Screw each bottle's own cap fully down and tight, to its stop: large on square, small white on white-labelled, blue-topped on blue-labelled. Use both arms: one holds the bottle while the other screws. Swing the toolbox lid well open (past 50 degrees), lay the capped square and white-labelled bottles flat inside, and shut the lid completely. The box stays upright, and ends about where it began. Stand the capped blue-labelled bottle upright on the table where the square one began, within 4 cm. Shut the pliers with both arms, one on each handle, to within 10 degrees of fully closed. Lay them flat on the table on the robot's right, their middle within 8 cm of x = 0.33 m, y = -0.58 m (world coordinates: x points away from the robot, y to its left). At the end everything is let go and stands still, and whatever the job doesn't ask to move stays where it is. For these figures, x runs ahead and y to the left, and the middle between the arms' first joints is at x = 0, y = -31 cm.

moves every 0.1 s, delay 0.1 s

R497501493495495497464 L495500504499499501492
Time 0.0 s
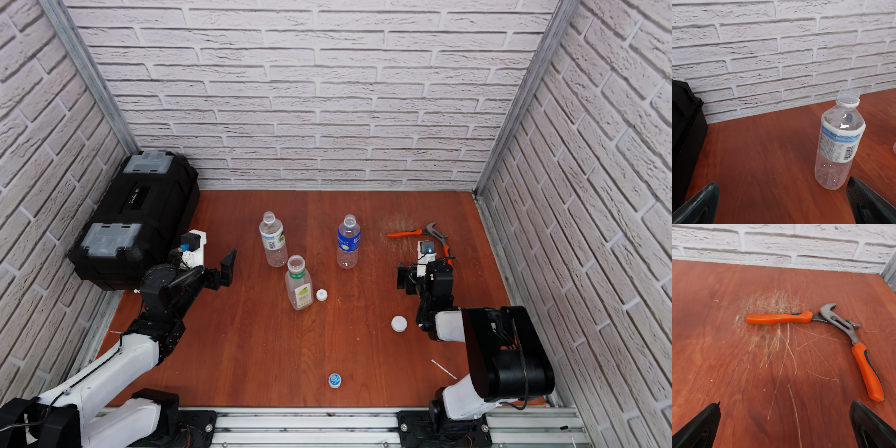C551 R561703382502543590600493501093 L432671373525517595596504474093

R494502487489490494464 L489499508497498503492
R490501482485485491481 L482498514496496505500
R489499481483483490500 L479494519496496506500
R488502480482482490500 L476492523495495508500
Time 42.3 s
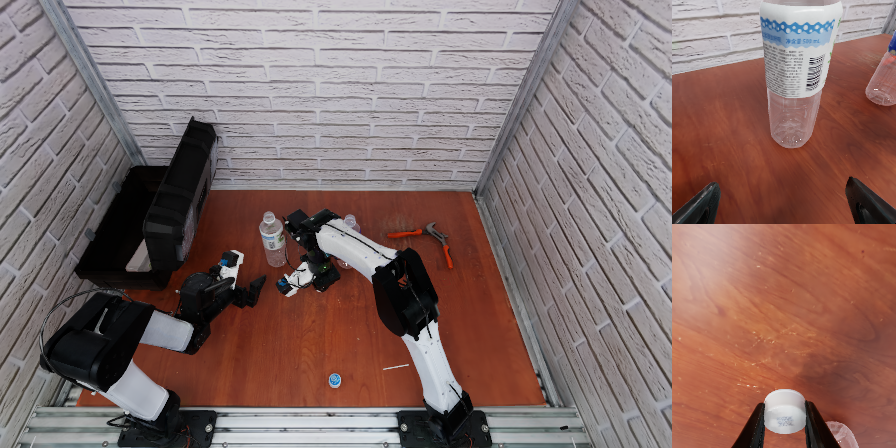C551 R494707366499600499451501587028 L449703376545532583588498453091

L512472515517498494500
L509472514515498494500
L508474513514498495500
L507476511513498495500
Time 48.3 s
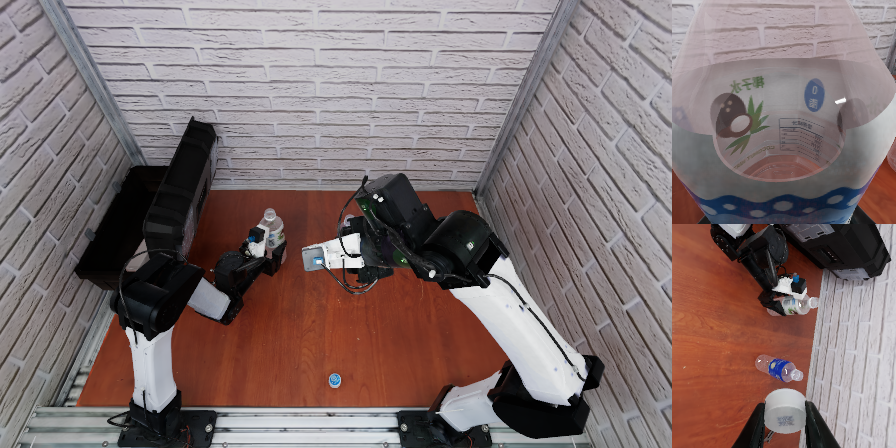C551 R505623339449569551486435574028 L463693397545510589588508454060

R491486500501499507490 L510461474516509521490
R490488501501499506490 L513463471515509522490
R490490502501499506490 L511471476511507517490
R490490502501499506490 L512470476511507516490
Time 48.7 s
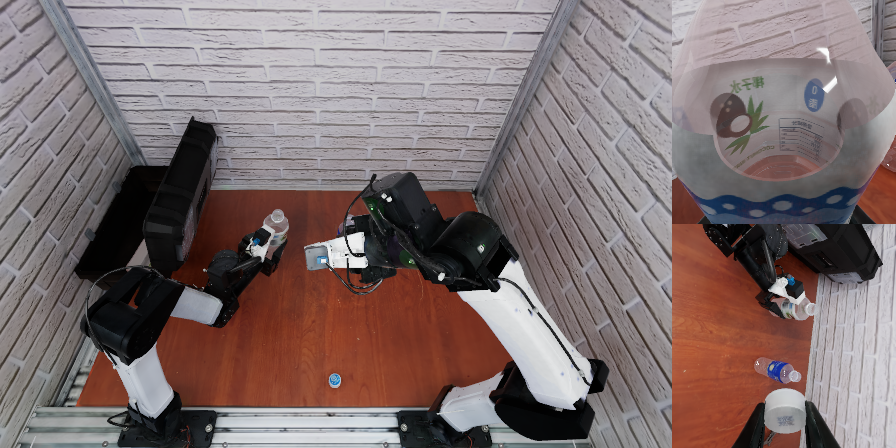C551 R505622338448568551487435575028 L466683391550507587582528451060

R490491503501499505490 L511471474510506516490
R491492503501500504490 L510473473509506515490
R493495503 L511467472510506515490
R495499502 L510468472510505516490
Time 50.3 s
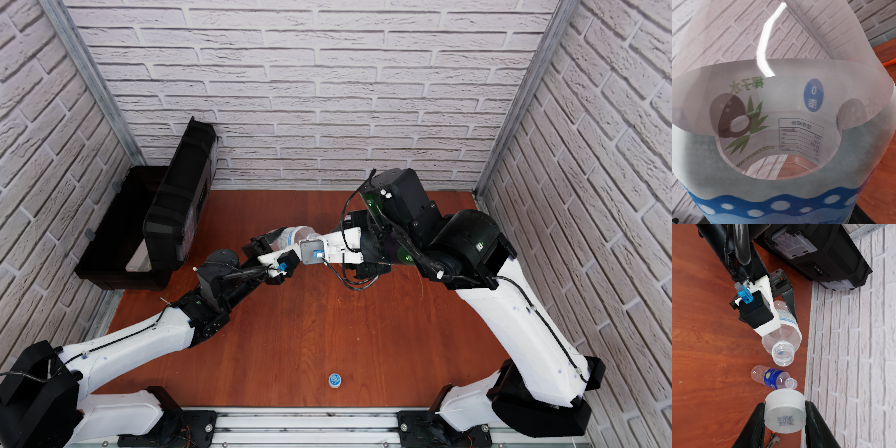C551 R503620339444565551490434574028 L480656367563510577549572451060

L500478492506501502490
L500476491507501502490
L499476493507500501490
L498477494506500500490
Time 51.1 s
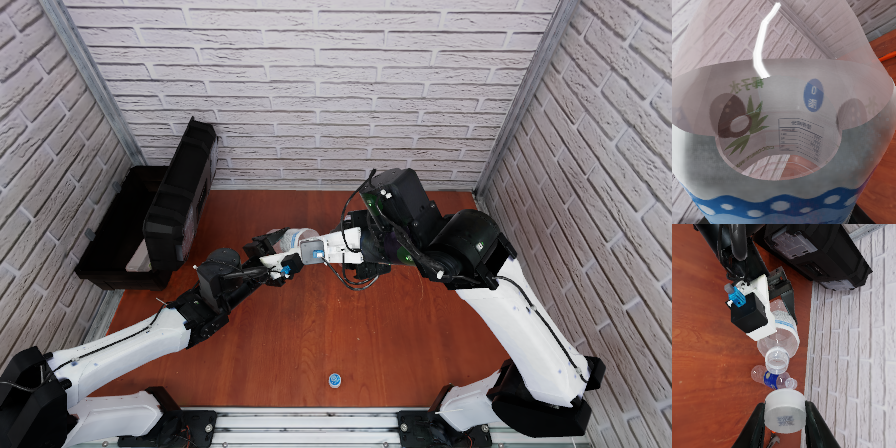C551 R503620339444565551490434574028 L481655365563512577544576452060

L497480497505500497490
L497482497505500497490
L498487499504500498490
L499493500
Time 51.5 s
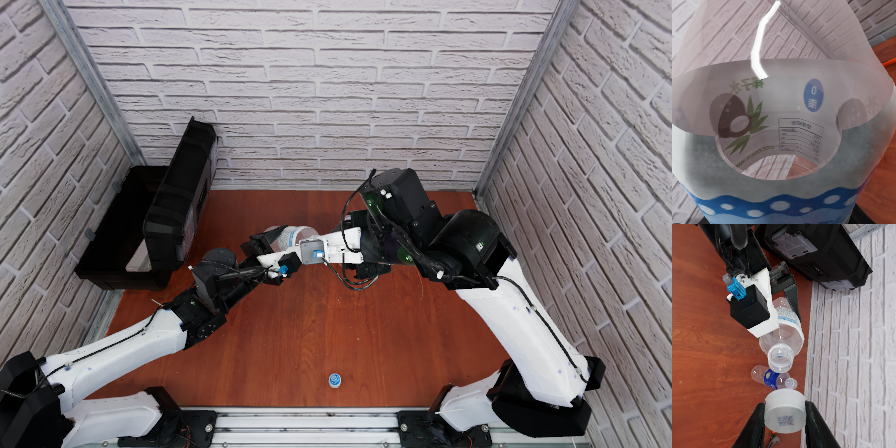C551 R503620339444565551490434574028 L480651364563508577545576454060

L500497501
L500497501
L500497501
L500499500
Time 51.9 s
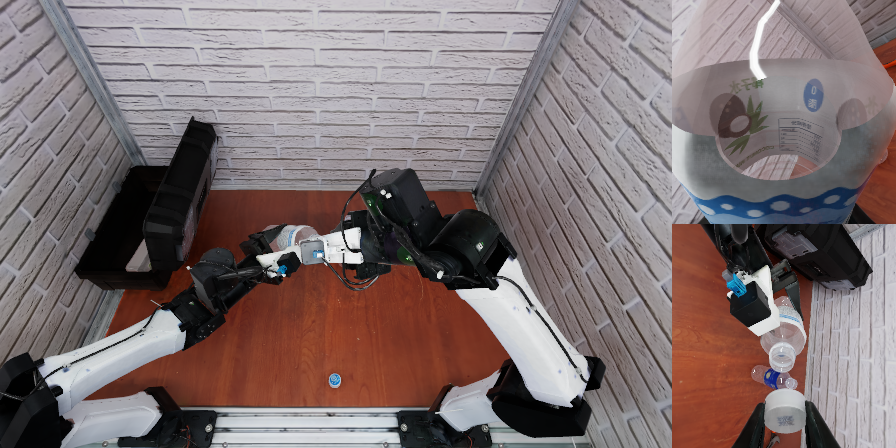C551 R503620339444566551490434574028 L480650364563507577546577455060

hold
hold
hold
hold
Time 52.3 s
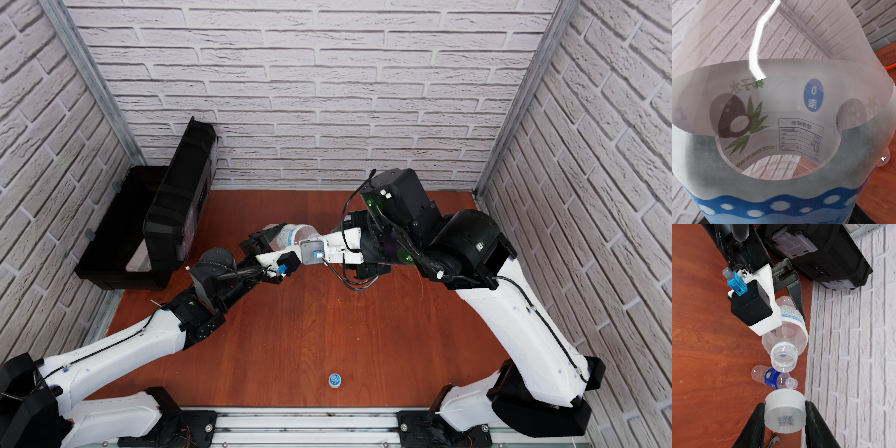C551 R503620339444566551490434574028 L480649364564506577546577456060

L500502500
L500502500
L500502500
L500502500
L500502500
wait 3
R494505504505494496490 L501502500
R487510507510489492490
R482516512514485488490
R480519515516482487490
R486511514513487491490
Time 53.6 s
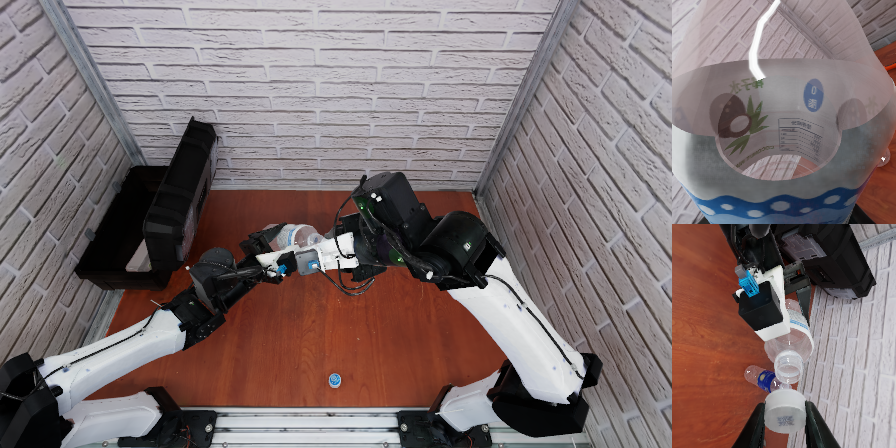C551 R499624340444567550475429566028 L480649364564506577546577456060

R488508513514487491490
R490507513515486490490
R490510512516483487490
R491511512517482485490
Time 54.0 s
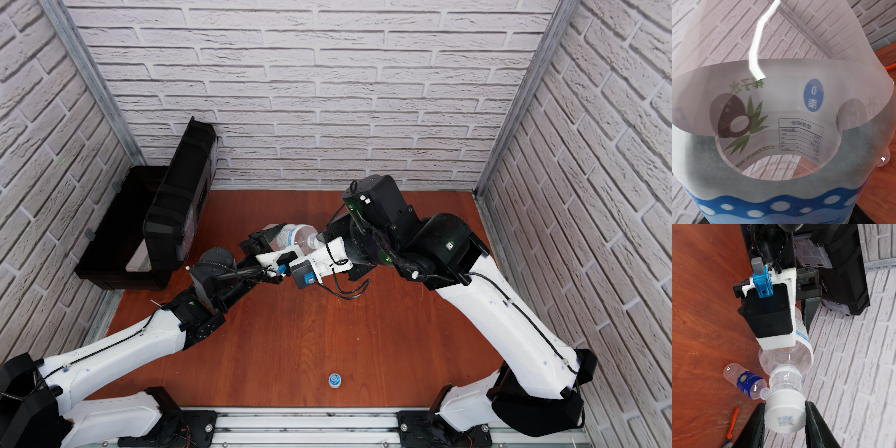C551 R497626343443565550459425552028 L480649364564506577546577456060

R491510512517482485490
R491512512517482484490
R493511510512487488490
R493511510508492492490
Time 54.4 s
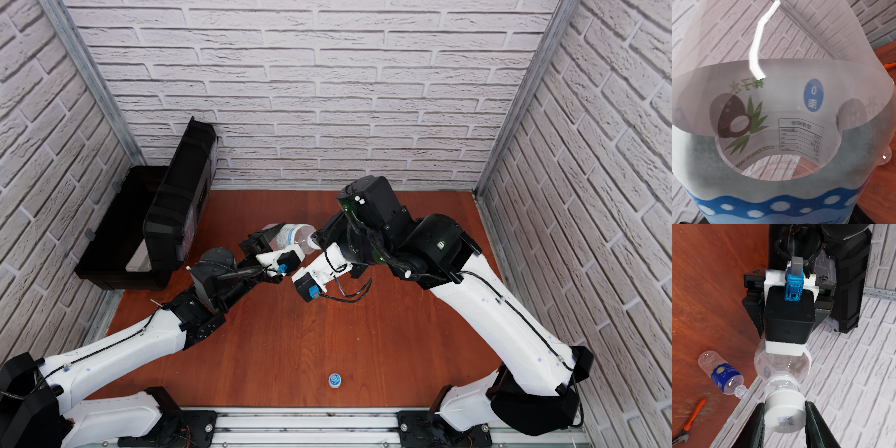C551 R496627344443565551442425531028 L480650365562507578547577456060

R492513511504496496490 L501500498
R492512511502498497490 L502499498
R492510509 L503498497
R492509508488513511490 L504496497
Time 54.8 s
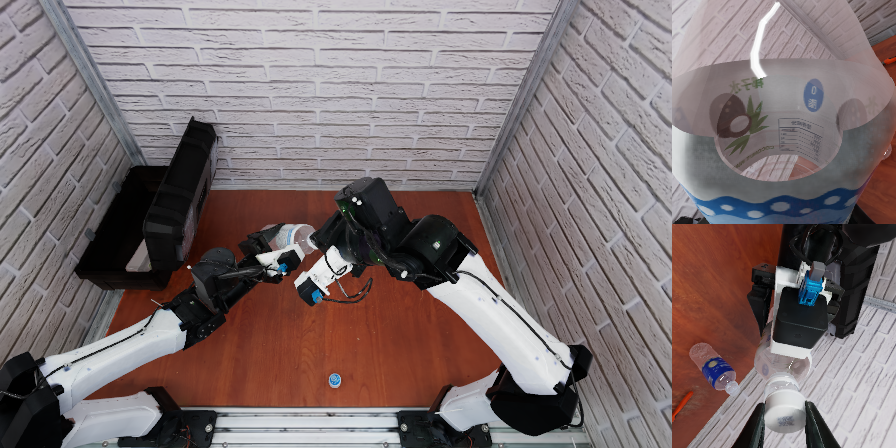C551 R495628345444565551438426527028 L479651365561508579546577456060

R492509509475527523490 L504496497
R492509509464539532490 L503496497
R492509509458545538490 L503496497
R491509508455548540490 L503496497
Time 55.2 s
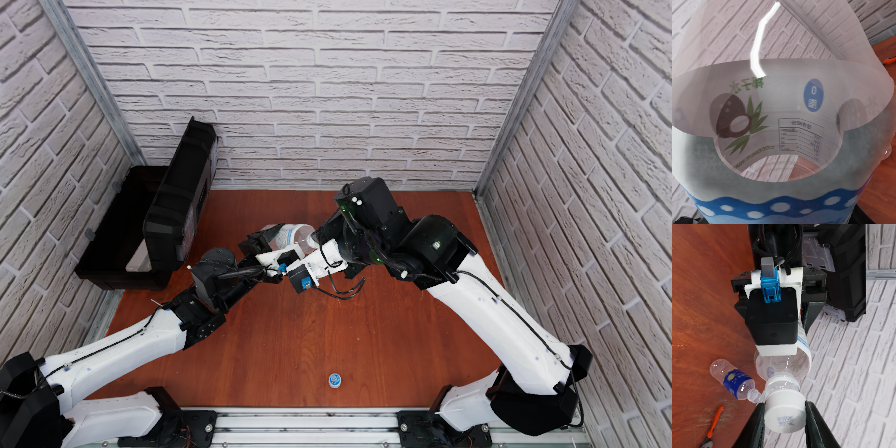C551 R495628345444564552469425559028 L479651365561508579546577456060

R491509508454549542490 L503496497
R490509507453550543490 L503496497
R490507507454550544490 L501498498
R491507508454551543490
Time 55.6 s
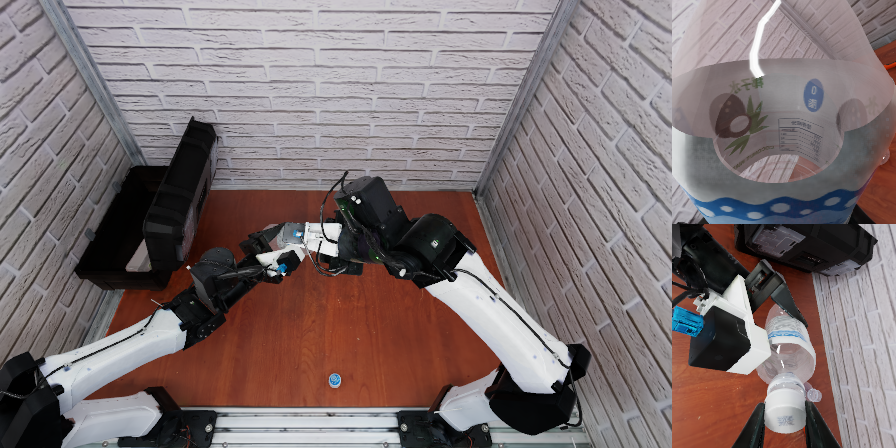C551 R495628345445565552521450584028 L480650364563507577547576455060

R492508508453551543490
R492507508453551543490
R493507508454551543490 L498501501
R492507507454551543490 L498501501
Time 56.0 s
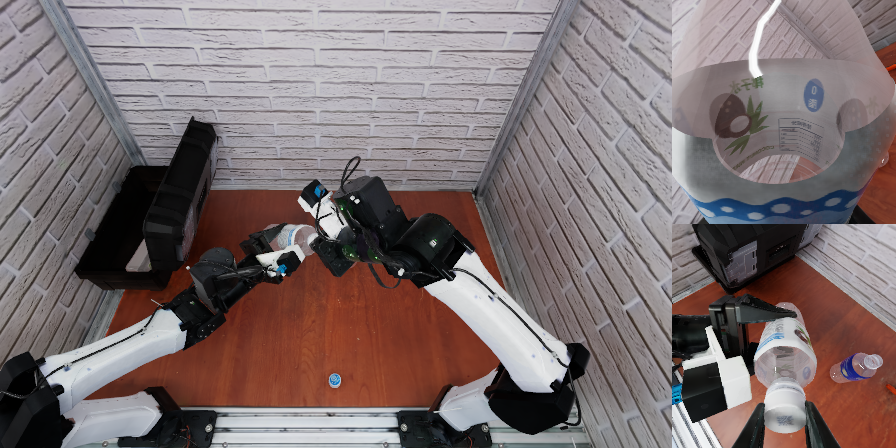C551 R494628346445565553575511565028 L480649364564506577546576455060

R492507507454551544490 L498501501
R493508507453551544490 L498501501
R493508508453551544490 L498501501
R493507507454551544490
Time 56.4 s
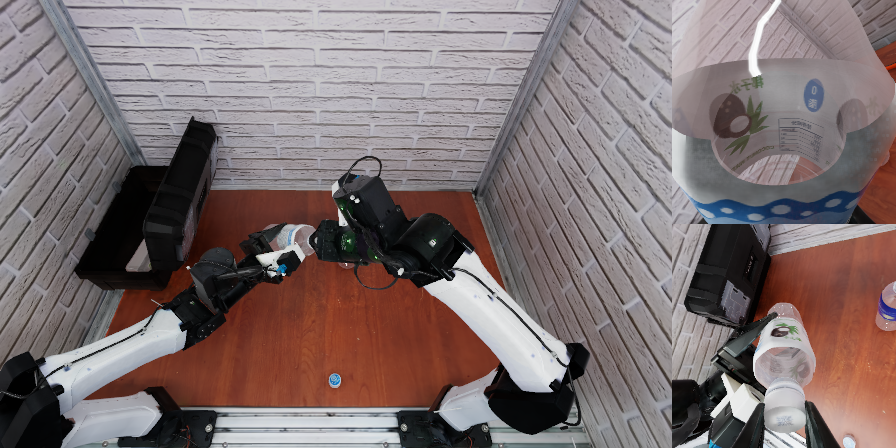C551 R494628347446565553580559509028 L480650364563507577546576455060

R492507506454551544490
R492507506453551544490
R500500500500500500490 L498495502502498500490
R500500500500500500490 L495490504504496499490
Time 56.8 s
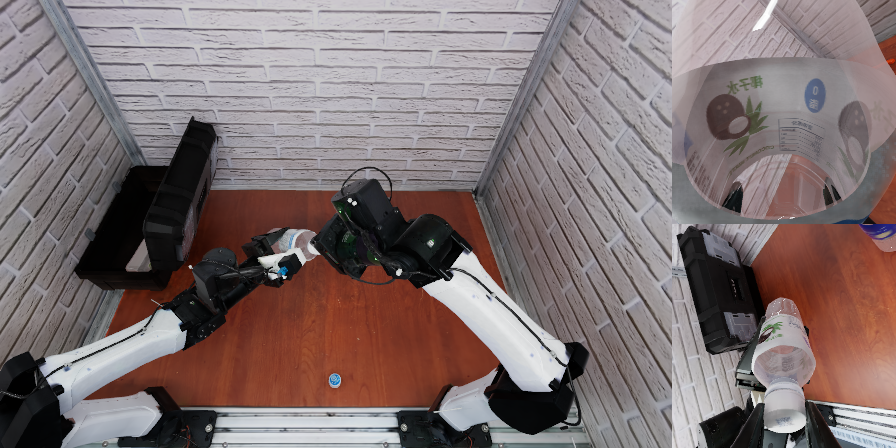C551 R494630345447569549561572466029 L481652363566511574543575450060

R500499502503497498490 L495490505504495499490
R502502502 L495493504503496499490
R502502502 L496494503502497499490
R502503502 L497495503
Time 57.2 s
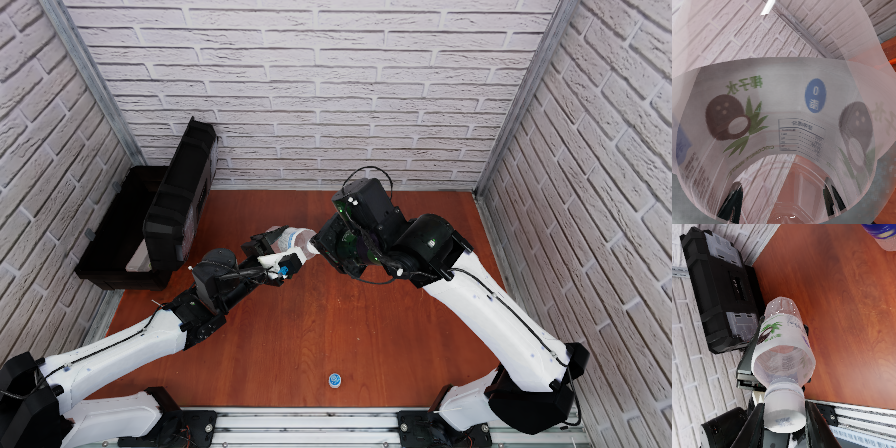C551 R494629345446567550562572471029 L481651363564509576545577454060

R502503502 L498496502
R502504502 L498497502
R502504501 L499497502
R501504500 L499497502
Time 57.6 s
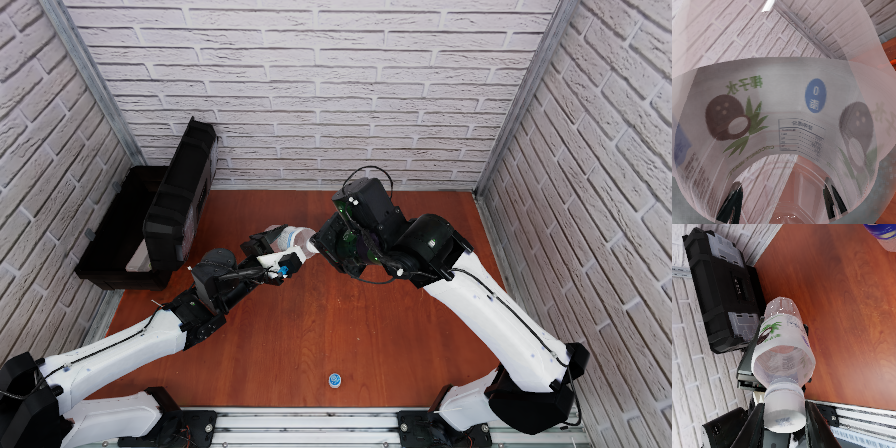C551 R494629346446567551562573471029 L481651364563508577545577455060

R501504500497503500518 L499498501
R501504500495505502518 L499498501
R506498495496504502513
R510490492498503501500 L501504500
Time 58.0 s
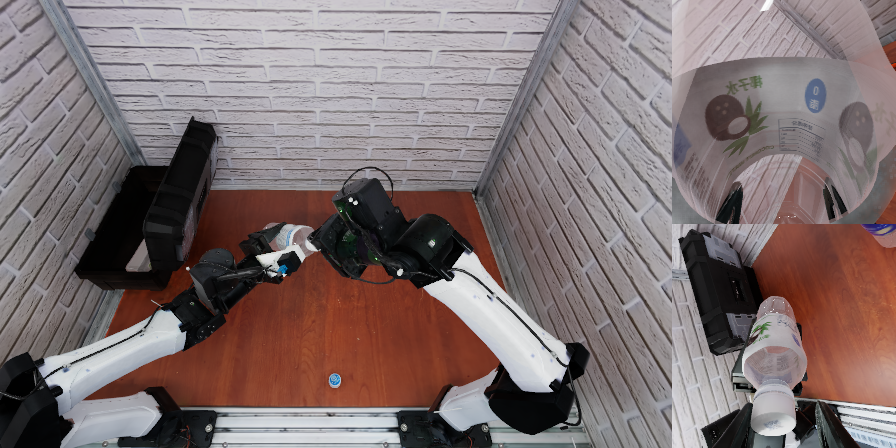C551 R494629345446568550561572467045 L480649364562506578546578457060

R519482484503495496500 L490504498495500498490
R526474476507489493500 L479504496493498495490
R522479479507489493500 L479506496492497495490
R519490483507487492500 L470514495489496495490
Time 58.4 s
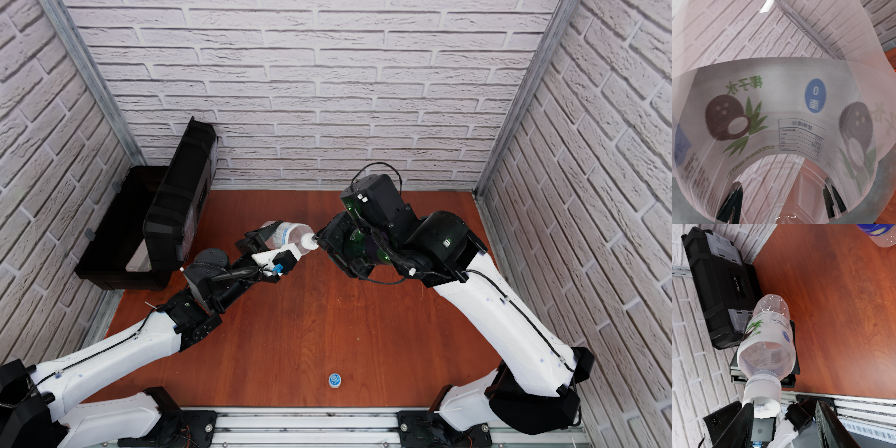C551 R498625342445568549563572470045 L477644363562502578550576459060

R511499488507486492500 L467529493484496496490
R507503491507484492500 L460537493480495496490
R503505491507482492500 L460535490479496495490
R503507491507481493500 L461535490478497494490
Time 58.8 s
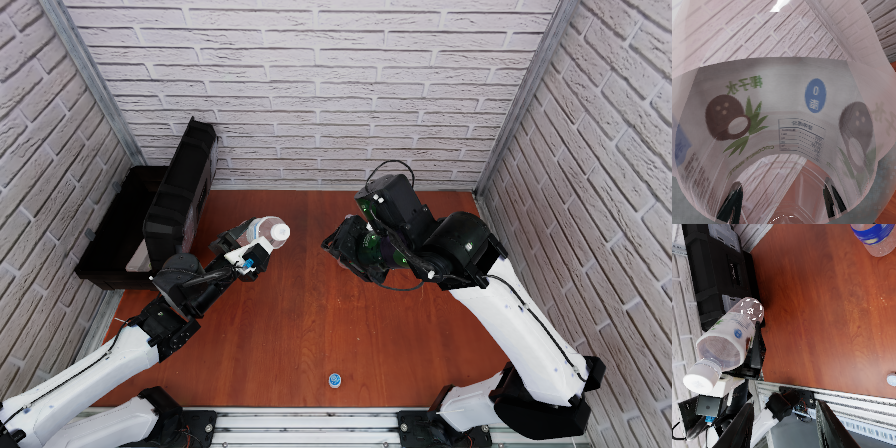C551 R501625338445571544572567483045 L463640361555499584562567460060

R502508491507480493500 L462538490477497494490
R501505493506485495500 L477542492479500497490
R499504494506485496500 L478543492478500497490
R499506494506484496500 L475543492477500496490
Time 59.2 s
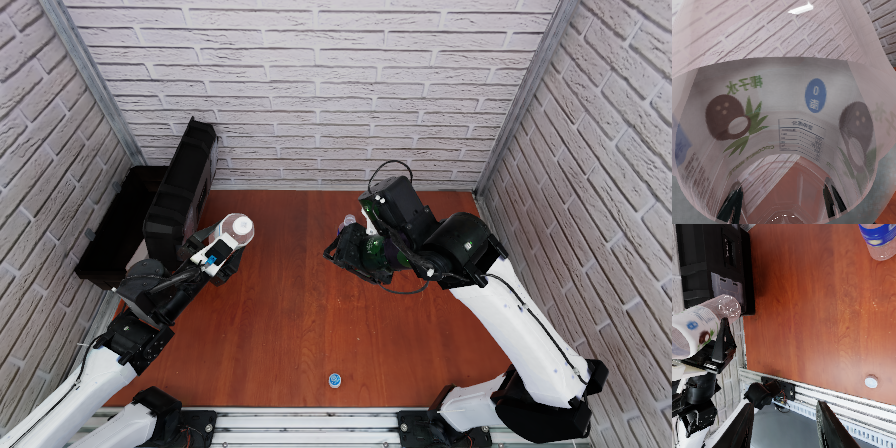C551 R502628336444573539577563494045 L452639359550500587570559460060

R500509494506482495500 L464541491476498494490
R500504495506486496500 L477537491480500495490
R499504494506485496500 L480537490479502493490
R499505493506484496500 L479536490478502492490
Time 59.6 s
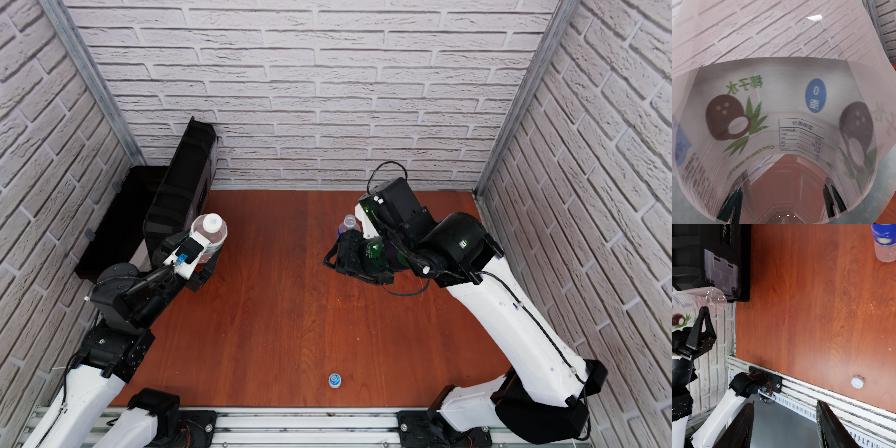C551 R502631335443575534580559506045 L440641357544505590576550460060

R499509493506482495500 L466535490477499490490
R499507495505486496500 L480530490481501492490
R499507495505485496500 L483524488482503490490
R499508495505484496500 L482521487482504489490
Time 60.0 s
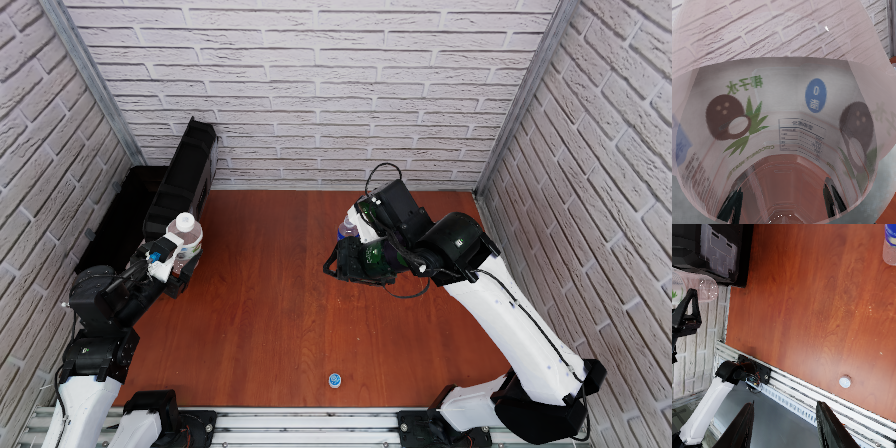C551 R502633333442577528581555519045 L428645355539513591582539459060

R499512495505482494500 L468519487481500487490
R498510496504485496500 L483521489483503489490
R497510496504484495500 L487524490482505487490
R497513496504484495500 L483525491481504486490
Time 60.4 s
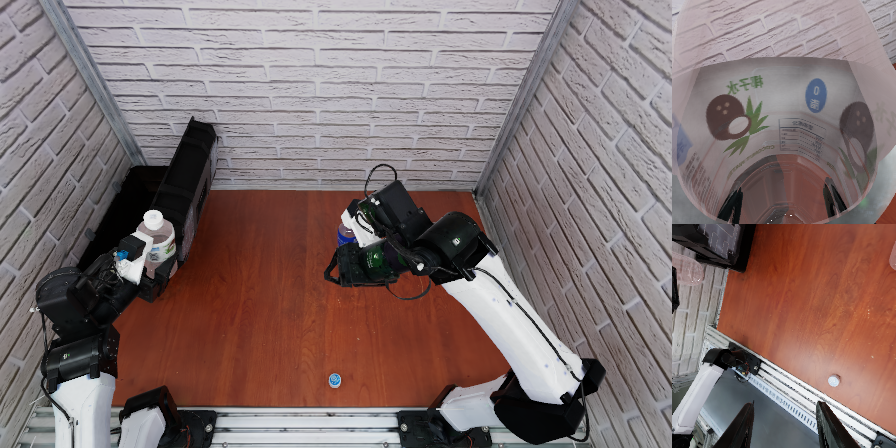C551 R503636332442578523580550532045 L417644352534518592587530462060

R497515495504482494500 L469522492481500486490
R498517495504481493500 L468522495481499486490
R498516495504480493500 L472523497481500485490
R497517495504480493500 L475522498482500485490
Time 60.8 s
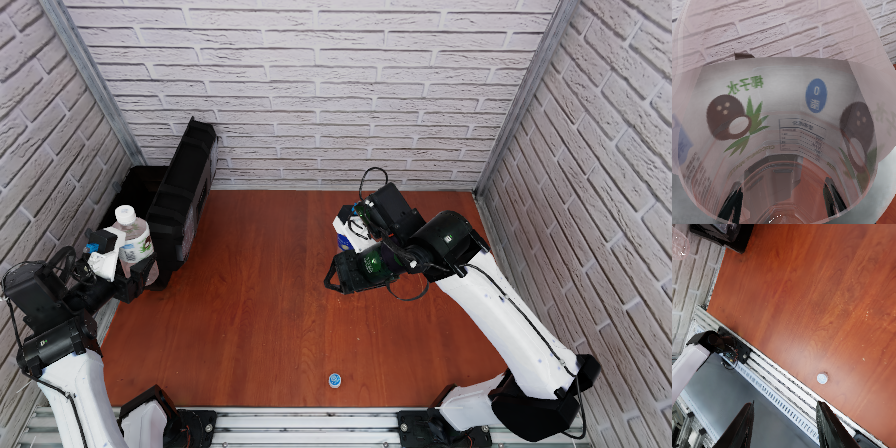C551 R502639331444581518578545544045 L403645353527527592592519467060

R498517494504480493500 L474522502482498486490
R498518494504479493500 L474522506482497487490
R498517493504480494500 L475521508483496488490
R498518493504479494500 L473521512483493490490
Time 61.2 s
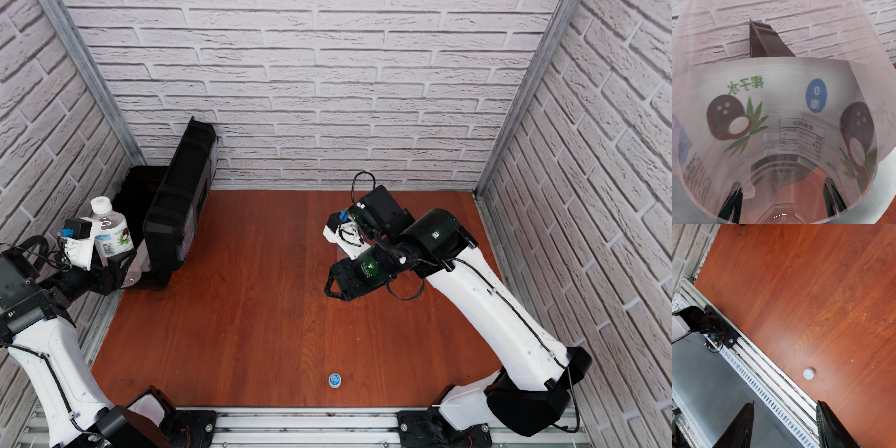C551 R503644329447584511573538558045 L391648356524537589595507471060

R498518493504479494500 L472523516482491492490
R497518493504480494500 L472524519481490492490
R497519492503480493500 L473526523481490493490
R497520491503479493500 L475527525481489493490
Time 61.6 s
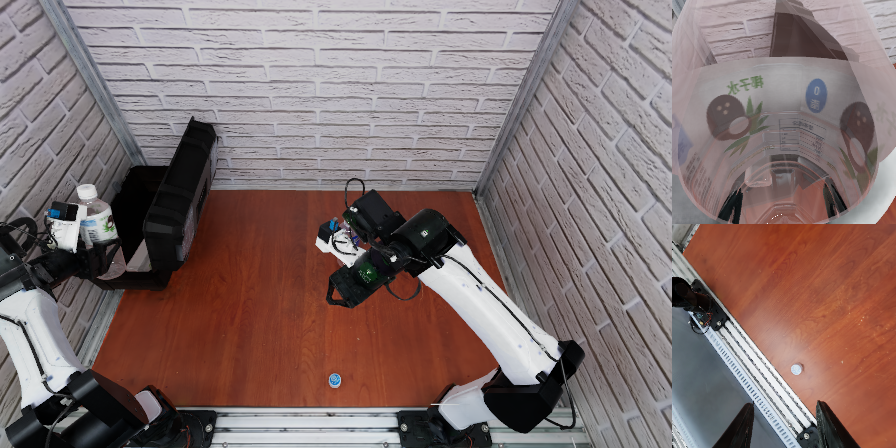C551 R503649328452587506563530571045 L379649365515549586598503480060

R497520491504479493500 L476528526481489494490
R499521491504479493500 L476528527480488495490
R499521491504479492500 L476529527480488496490
R500522493505480492500 L477531527480488496490
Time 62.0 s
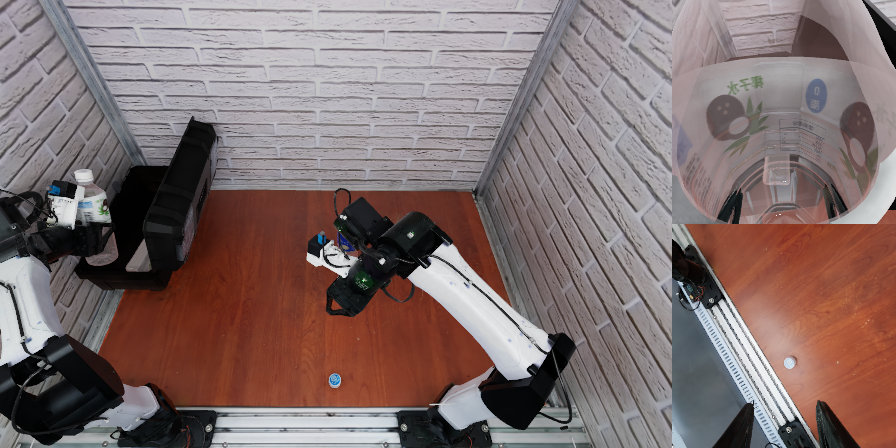C551 R503653326456590500552526581045 L371651375507558581599503489060

R500524492505479491500 L477536524478488496490
R500526492505479491500 L477540523477488497490
R499523494505480492500 L480541518477489497490
R499526494505479492500 L481547513475490498490
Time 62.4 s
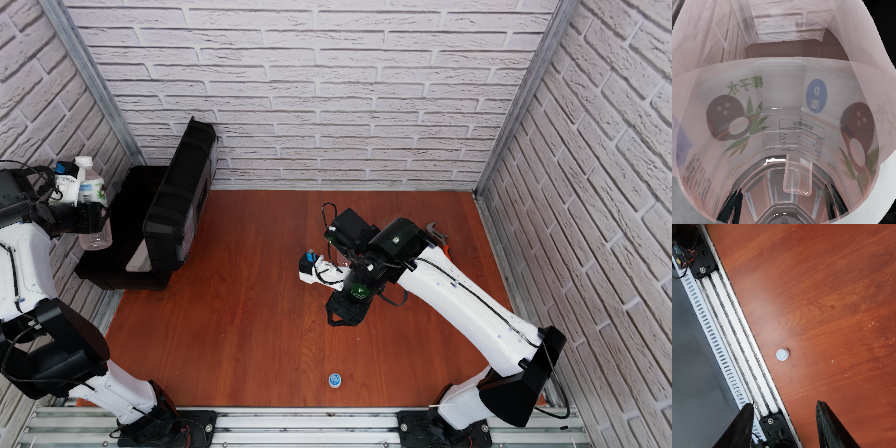C551 R503661323464593495537519591045 L361655389495569572600507500060

R499528494506478492500 L482552510473491498490
R499525494505481493500 L486549504476493498490
R499527493505480493500 L489556500474494498490
R498530493506479493500 L491560496472495499490
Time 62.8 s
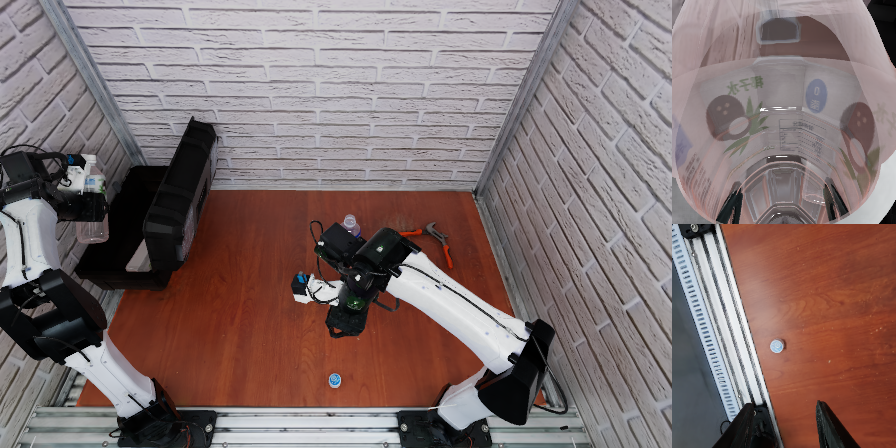C551 R503668320472596493522514597045 L354663396486579560599512507060

R499528493505481494500 L493554496475496498490
R499531493506480494500 L496560493474497498490
R498534493506480494500 L497564489472498498490
R498532492506481494500 L499558489474498498490
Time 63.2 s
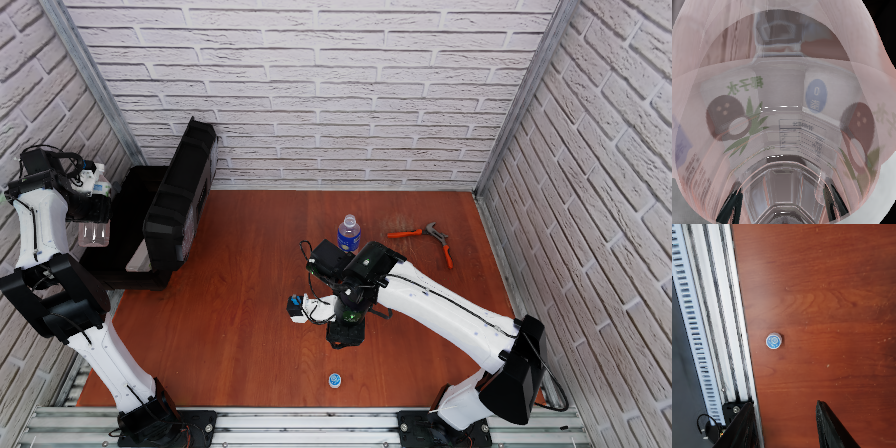C551 R503677317480598492505509599045 L349674400480587545598517509060

R498533492506481494500 L502562488474499498490
R498535493506480494500 L506565484474499497490
R499534493505481494500 L507560483476500496490
R499535492505481493500 L507561483475500496490
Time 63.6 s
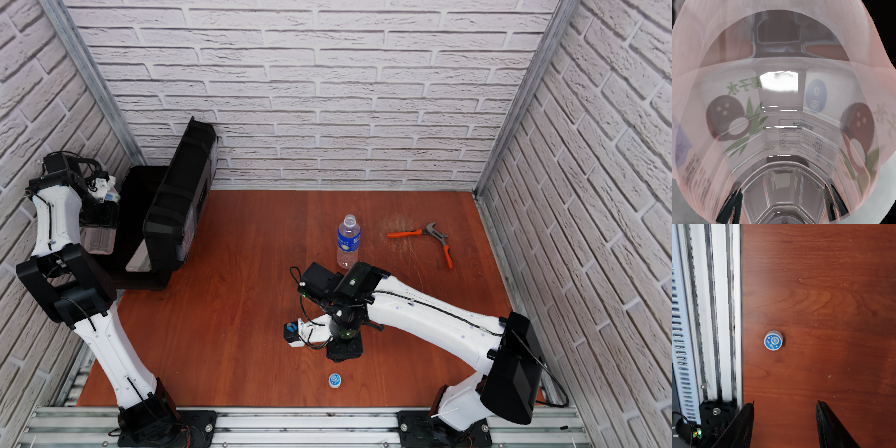C551 R504688314488599493488506599045 L348687401478592531598521507060

R498533493505481494500 L507559483476499496490
R499532493505482494500 L508556482477499496490
R499524495504486496500 L510547480479500495490
R499520496504488497500 L510541479481499495490
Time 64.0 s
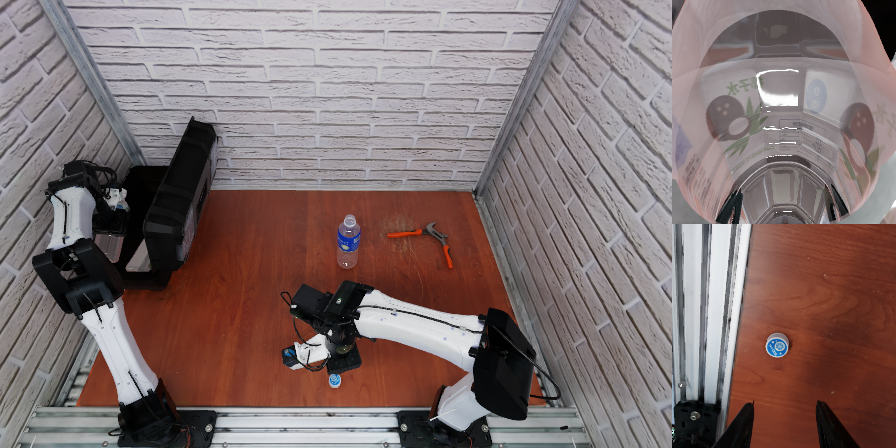C551 R504697311494600495473504596045 L347698402477595519597523504060

R499518496504489497500 L510535480482499495490
R501519495503489496500 L510534480482499495490
R502518495502490495500 L511535480482499495490
R502516496502491496500 L512536478482499494490
